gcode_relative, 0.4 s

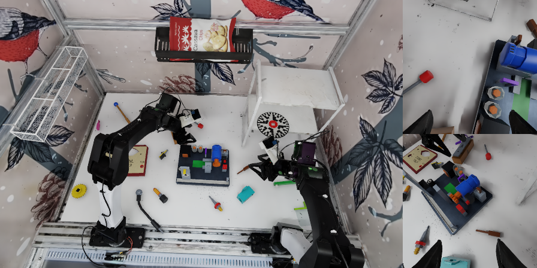R 259 -215 171, 44 68 -59, 71 -66 -23, 59. L 419 45 116, 15 -64 -75, -96 -28 5, 82. Camera -108 -19 932, 54 2 -84, 4 -100 0

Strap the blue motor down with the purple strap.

T1 G91 G1 X0.0 Y0.0 Z0.0 A0.0 B0.0 C0.0 S60.2
T2 G91 G1 X29.7 Y40.4 Z4.7 A2.5 B0.8 C10.2 S43.7
